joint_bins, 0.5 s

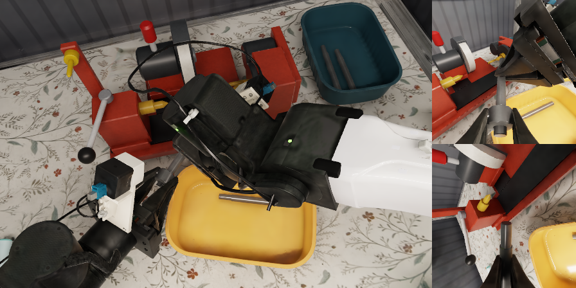R joints 49 91 70 -25 15 92, 318 -1 178, 62 34 -71, -50 -52 -69, 12. L joints -41 65 21 30 3 0, 266 57 176, 69 -68 -24, -70 -71 0, 28. Camera 61 -12 625, 48 -4 -88, -22 -97 -8

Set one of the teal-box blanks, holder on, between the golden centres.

128 128 128 128 128 128 0 129 129 128 127 129 128 70
